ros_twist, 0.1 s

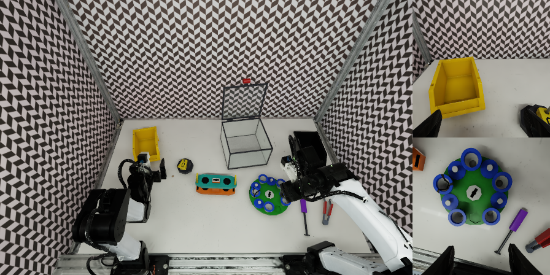R 214 -238 164, 26 8 -96, 31 -95 1, 59. L 373 303 129, 99 -1 -16, -1 -100 1, 94. Camera -117 62 886, 63 1 -77, 0 -100 -1

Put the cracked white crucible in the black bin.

right_twist: {linear: {x: -0.004, y: 0.009, z: -0.030}, angular: {x: 0.01, y: -0.14, z: 0.06}}
right_gripper: {position: 0.060}
left_twist: {linear: {x: 0.000, y: 0.000, z: 0.000}, angular: {x: 0.00, y: 0.00, z: 0.00}}
left_gripper: {position: 0.094}
